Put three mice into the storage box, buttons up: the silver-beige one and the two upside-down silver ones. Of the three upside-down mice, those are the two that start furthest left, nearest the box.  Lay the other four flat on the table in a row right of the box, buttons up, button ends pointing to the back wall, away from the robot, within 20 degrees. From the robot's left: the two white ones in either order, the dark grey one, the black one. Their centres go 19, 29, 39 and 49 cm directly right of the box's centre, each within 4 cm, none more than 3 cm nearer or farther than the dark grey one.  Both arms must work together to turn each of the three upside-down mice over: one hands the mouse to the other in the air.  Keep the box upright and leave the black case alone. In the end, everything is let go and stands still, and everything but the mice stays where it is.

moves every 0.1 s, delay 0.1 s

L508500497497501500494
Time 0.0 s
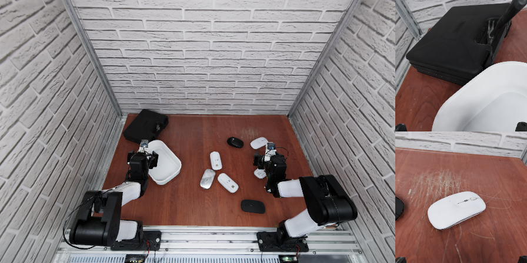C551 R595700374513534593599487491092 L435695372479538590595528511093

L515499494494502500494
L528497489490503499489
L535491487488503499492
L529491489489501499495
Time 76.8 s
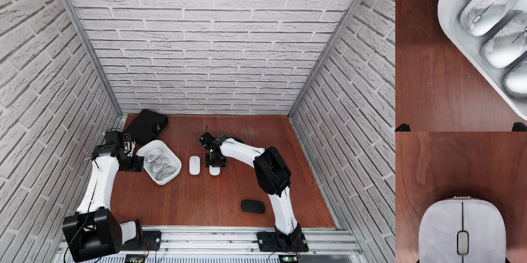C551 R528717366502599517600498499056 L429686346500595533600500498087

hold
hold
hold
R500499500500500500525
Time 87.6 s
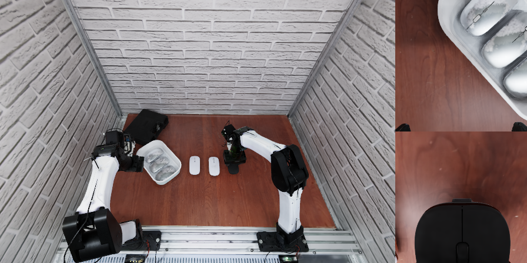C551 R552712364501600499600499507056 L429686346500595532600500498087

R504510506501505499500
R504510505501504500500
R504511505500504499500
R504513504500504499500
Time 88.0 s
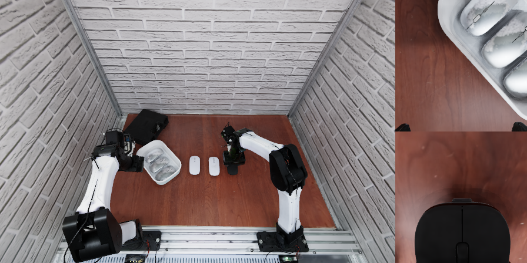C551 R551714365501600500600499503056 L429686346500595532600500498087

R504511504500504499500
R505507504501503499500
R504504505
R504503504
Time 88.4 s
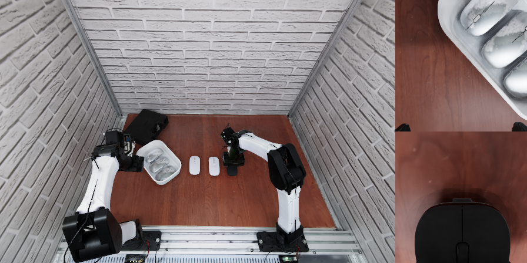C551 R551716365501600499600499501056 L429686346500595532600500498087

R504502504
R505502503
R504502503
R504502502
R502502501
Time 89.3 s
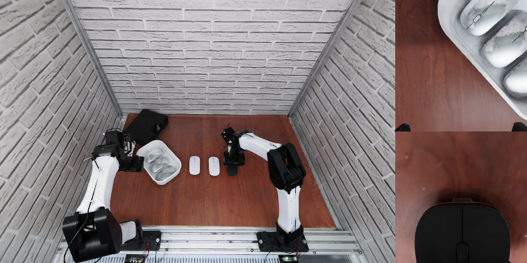C551 R552717365501600500600499500056 L429686346500595532600500498087

hold
R501499500500500500525
R501499500500500500525
R500499500500500500516
hold
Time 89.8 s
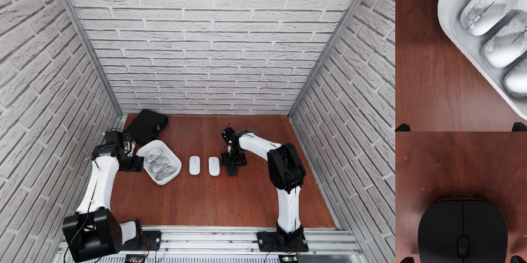C551 R552717365501600500600499500080 L429686346500595532600500498087

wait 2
R500488500500503501500
R500476500499506501500
R501461503498513503512
R502450507498519504512
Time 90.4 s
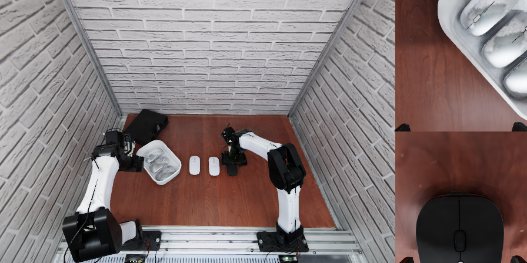C551 R552715366501600499600499497083 L429686346500595532600500498087

R504455508497523506507
R506464506495526506500
R507477504494527506500
R506484506493527506500
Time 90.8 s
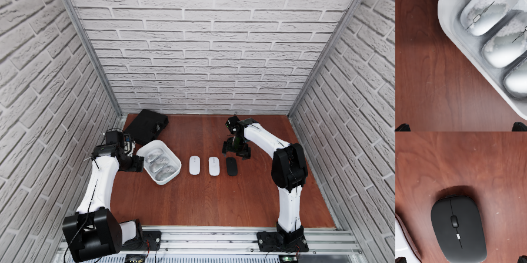C551 R555701372496600501596504471091 L429686346500595532600500498087

R505493508492527506500
R504497510492528507500
R504498511493528507500
R504497512493528507500
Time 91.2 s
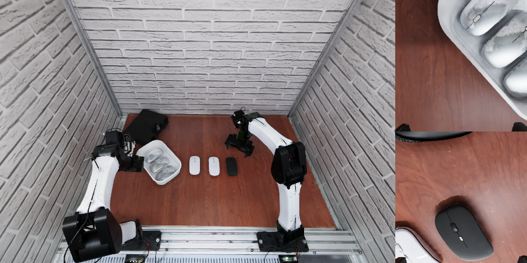C551 R557700376492600498586506449091 L429686346500595532600500498087

R503496514494528507500
R503497514494528507500
R504499513494528507500
R504499513494528508500
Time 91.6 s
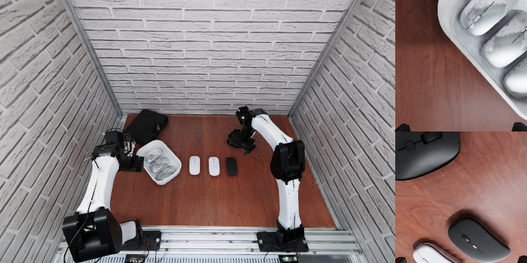C551 R560699382486599498565508425091 L429686346500595532600500498087

R504499515494528508500
R503499516494527508500
R503499516495527507500
R503499515494527507500
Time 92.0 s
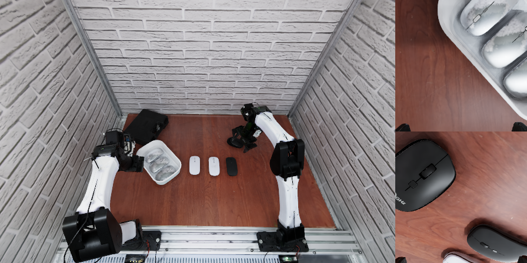C551 R563699388481598500545508411091 L429686346500595532600500498087

R503499514494528507500
R503499516494528508500
R504500515494528508500
R504500516494528508500
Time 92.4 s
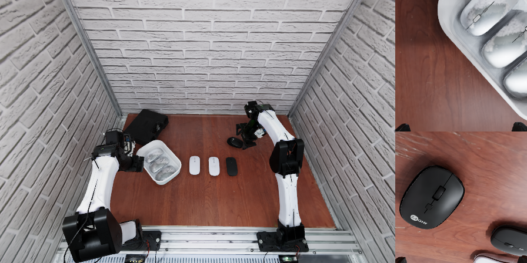C551 R565699394475597503515507401091 L429686346500595532600500498087

R501500509495520506500
R500499508495518506500
R500499507496517506500
R500499510496517506500
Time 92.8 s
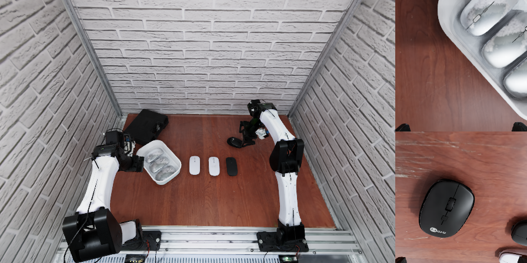C551 R567699398473596506496505400091 L429686346500595532600500498087

R500500507497513504500
R500501507497511504500
R499501505497511504500
R500500507497511505500
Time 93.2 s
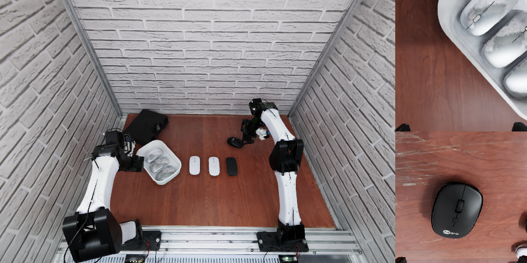C551 R568699401472596508481503402091 L429686346500595532600500498087

R500500505497509504500
R500500505498508504500
R499501502497507503500
R498501500497505503500
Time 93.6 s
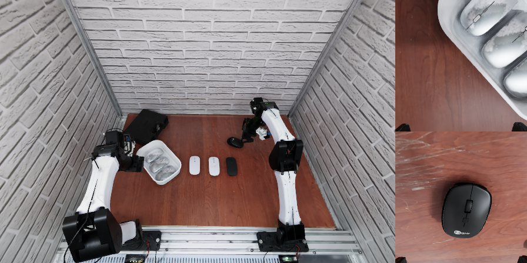C551 R569699403471595510473502404091 L429686346500595532600500498087

R498501500498503503500
R498501499498502503500
R498501498498501503500
R497501498
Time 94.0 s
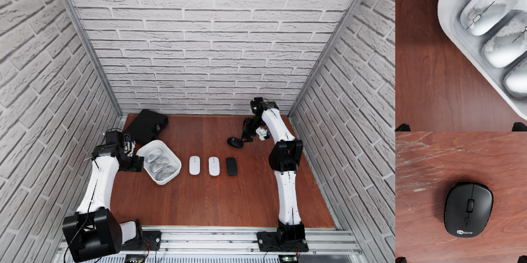C551 R569699403471595510470501405091 L429686346500595532600500498087

R497502498
R497502498
R498502499
hold
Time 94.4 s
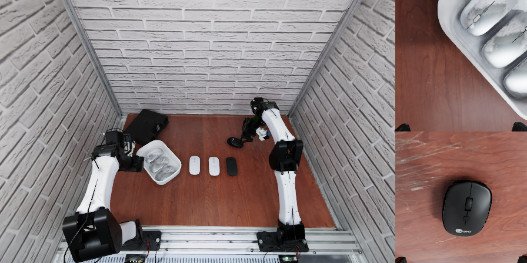C551 R568699403469595509470499405091 L429686346500595532600500498087

hold
hold
R501498500
R501498500
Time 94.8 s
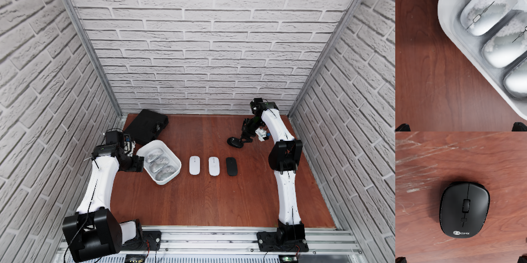C551 R568700403468594508470498405091 L429686346500595532600500498087

R501498500
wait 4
R497506501
R494514501
R490526503501499499500
R487530507503499499500
R488518510505499500500
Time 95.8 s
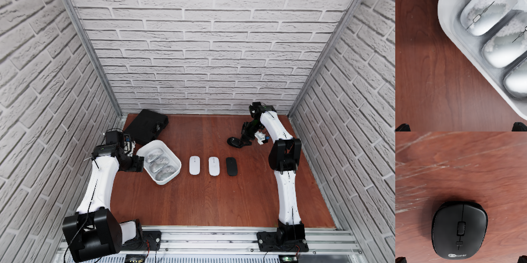C551 R568709401469595504469494405091 L429686346500595532600500498087

R486516511506499500500
R486518511506499500500
R489519508504499500500
R490515507503499499500
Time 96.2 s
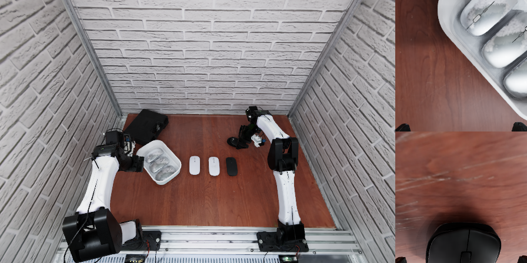C551 R565716403468595506470496405091 L429686346500595532600500498087

R492507507503499499500
R494507504
R495507502
R495507501
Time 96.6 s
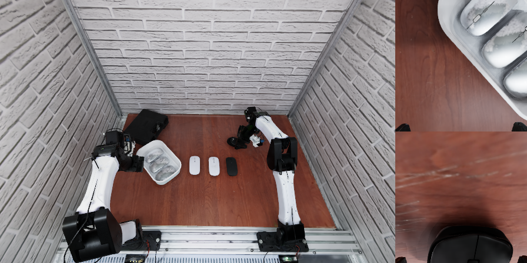C551 R564716404468594509470499405091 L429686346500595532600500498087

R495507501500500499494
R495507501500500499494
R496507500500500500488
R498507499499500499488
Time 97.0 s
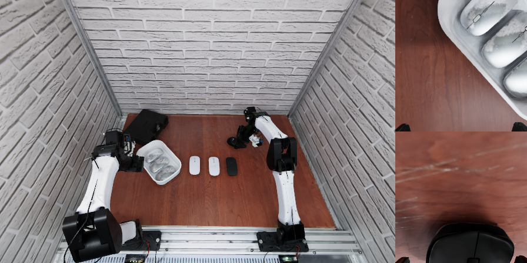C551 R563716404468594509470499404082 L429686346500595532600500498087

R501506499499500499488
R502504499499500499488
R501500500500500500488
R501498500501500500488
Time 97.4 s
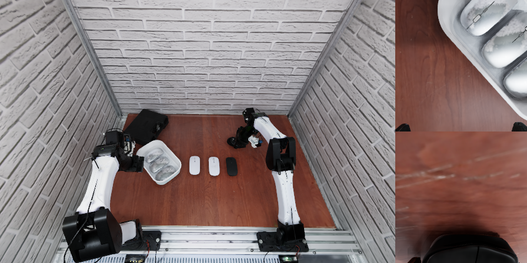C551 R563718404469595508470498405064 L429686346500595532600500498087

R501498500501500500488
R501498500500500500488
R501498500500500500494
R501498500500500500494
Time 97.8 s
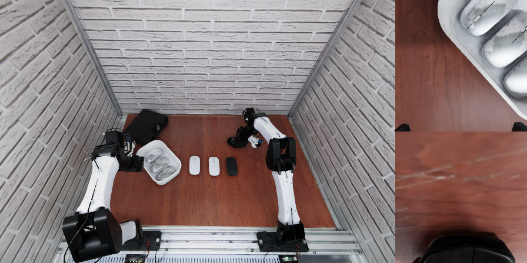C551 R563718404469595508470498405061 L429686346500595532600500498087

R501486500502497500494
R500475500503494500504
R501459498505488499500
R502443496507482498500
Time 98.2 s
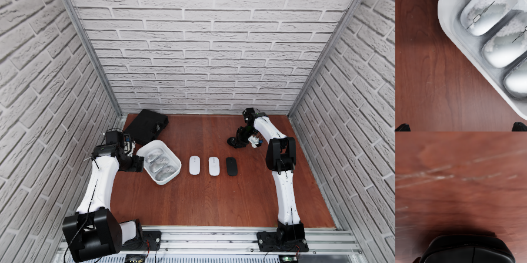C551 R563716404469595507474499404061 L429686346500595532600500498087

R503445491507476497500
R505455483505473496500
R507471475502472495500
R509478473500471494500
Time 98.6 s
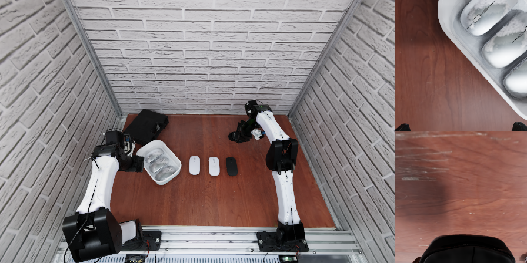C551 R564705402470595506496505400061 L429686346500595532600500498087

R509479474501470494500
R509478476503470495500
R509481476503470495500
R509480475503470496500
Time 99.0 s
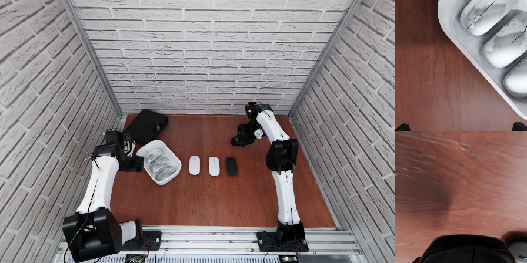C551 R566705396474597497520502402061 L429686346500595532600500498087

R509477476504470496500
R508475477504470497500
R508476477504469497500
R507477477504469498500
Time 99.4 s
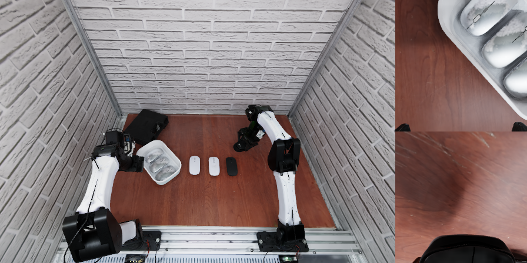C551 R570705389480597489549500413061 L429686346500595532600500498087

R507479476503469498500
R506479476502469499500
R506479478502469500500
R506480477502469500500
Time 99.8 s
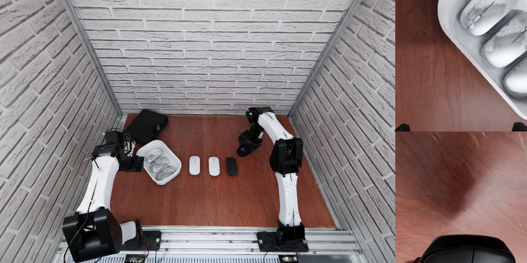C551 R572705383486598483571498430061 L429686346500595532600500498087

R507480476501469501500
R506480476501469501500
R506481478501469502500
R506483478501469502500
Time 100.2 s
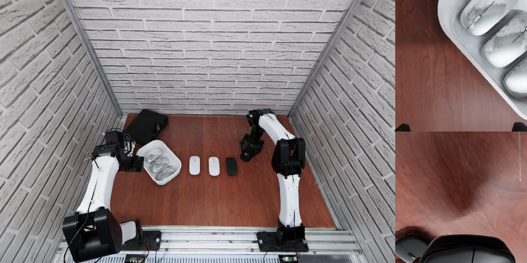C551 R575705377490597478586497449061 L429686346500595532600500498087

R506487478500469502500
R505490480499469502500
R504498483499469503500
R504504485498470503500
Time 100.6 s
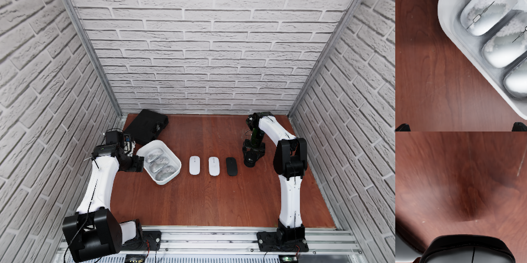C551 R577707370496596471598497479061 L429686345500595532600500498087

R503507490498475502500
R501506497500481502500
R500506501500486502500
R499508499499489501500
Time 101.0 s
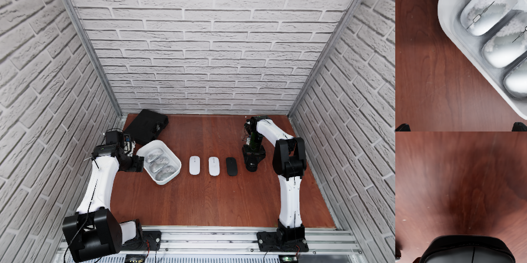C551 R578712368501595469600498499061 L429686345500595532600500498087

R499509498498491501500
R499508497497494501500
R499509497496495501500
R499509497496496500500
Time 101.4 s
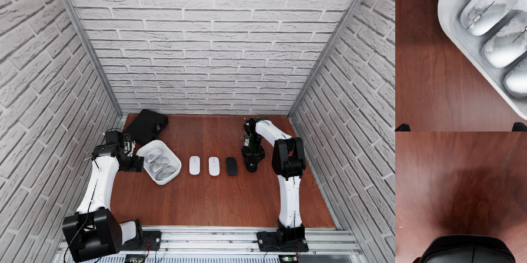C551 R578714368503595469600499505061 L429686345500595532600500498087

R499509497496496500500
R498508497497496500500
R498506497497496501500
R498503497498497501500
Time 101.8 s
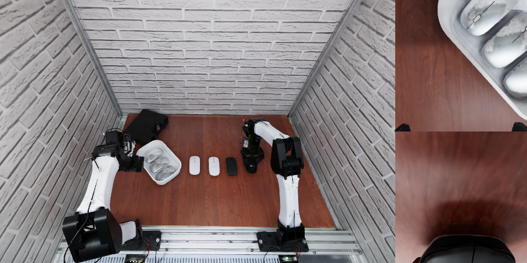C551 R578717368504594467600498507061 L429686345500595532600500498087

R499502496497497501500
R499501496497498501500
R498500496497498501500
R499500496497498500500
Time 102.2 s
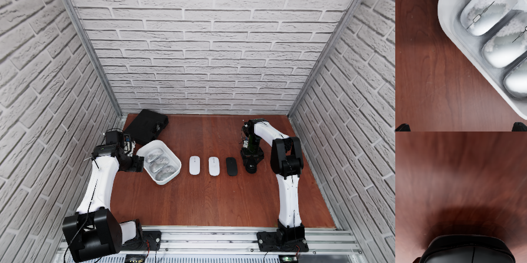C551 R578717369504594467600499508061 L429686345500595532600500498087

R499500496
R499499496
R498498497
R499496498
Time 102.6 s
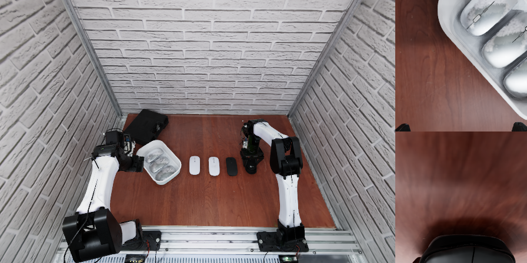C551 R578718368504594466600499509061 L429686345500595532600500498087

R499497499
R500498500
hold
hold
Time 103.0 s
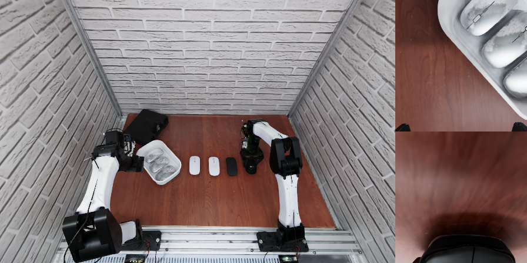C551 R578717368504594465600499510061 L429686345500595532600500498087

hold
hold
hold
R500500500501501501525
R500500500501501501525
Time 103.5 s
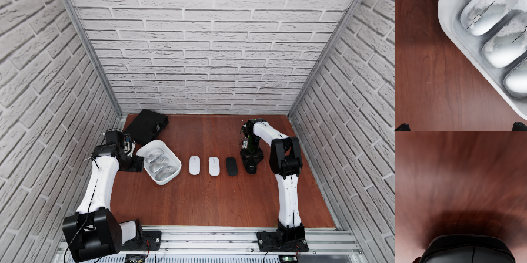C551 R578717368504594465600499510070 L429686345500595532600500498087

R500500500500501500516
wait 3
R500488500503500501500
R500476501505500501500
R502454500509500502500
R504432499514500502500
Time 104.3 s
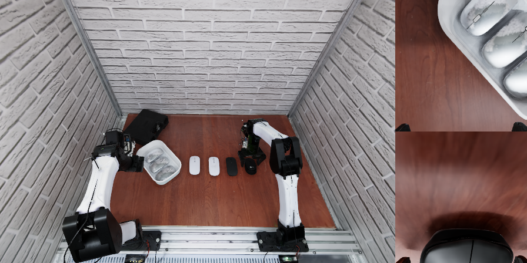C551 R578716368504594465600499510085 L429686345500595532600500498087

R512428492513500502500
R520435485510500501500
R522458482505500500500
R522477483
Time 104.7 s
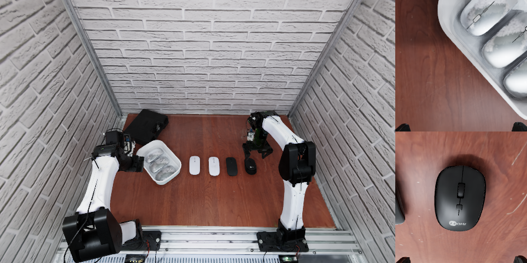C551 R581695366501598479600501509085 L429686345500595532600500498087

R513490488
R507493494
R504492497
R503491499503499499500
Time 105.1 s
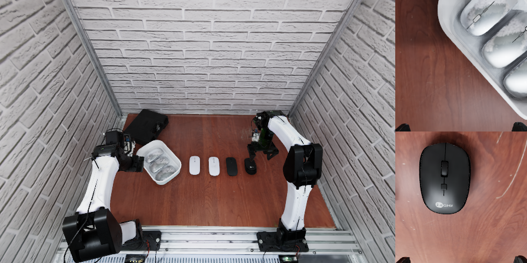C551 R584694363502597476600500509085 L429686345500595532600500498087

R503491499503499499500
R503491499
R502492499
R502494499
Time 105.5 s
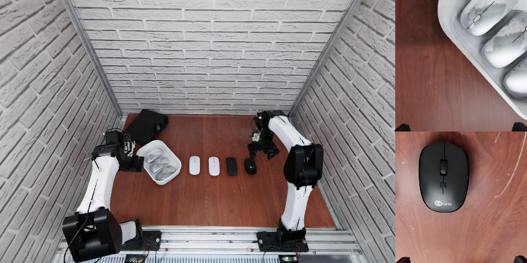C551 R584693363502598478600500510085 L429686345500595532600500498087

R501498499
hold
hold
hold
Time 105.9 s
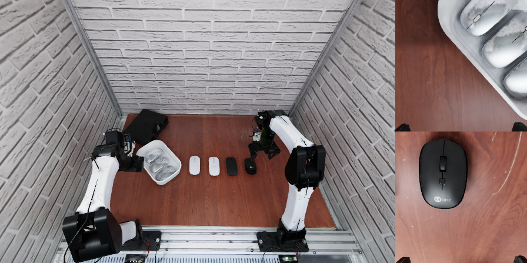C551 R584692362503598479599499510085 L429686345500595532600500498087

hold
hold
hold
hold
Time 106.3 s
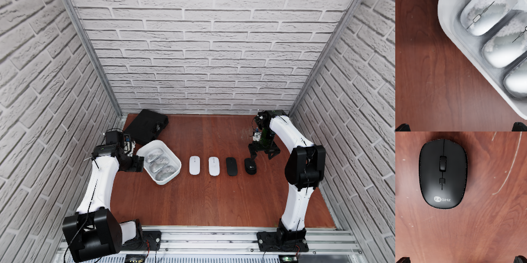C551 R584692362503598479599499510085 L429686345500595532600500498087

hold
hold
hold
hold
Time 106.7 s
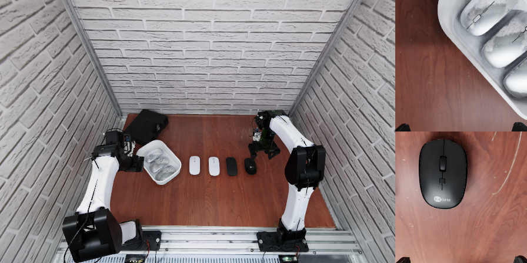C551 R584692362503598479599499510085 L429686345500595532600500498087

hold
hold
hold
hold
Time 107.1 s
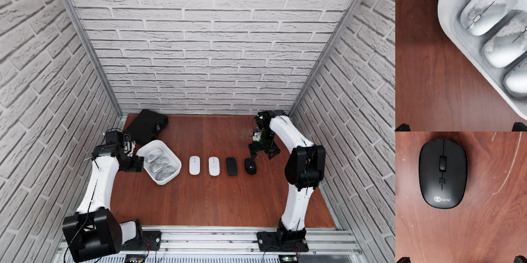C551 R584692362503598479600499510085 L429686345500595532600500498087

done
